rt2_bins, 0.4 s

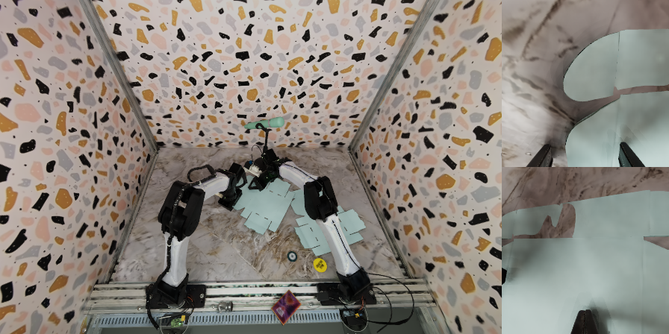R 465 35 16, -2 67 -74, 84 -39 -38, 0. L 366 124 16, 11 -6 -99, 85 -51 12, 49. Camera -129 63 868, 65 -3 -76, -2 -100 2

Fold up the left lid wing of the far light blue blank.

0 128 128 128 128 128 128 255 148 113 129 128 128 130 116
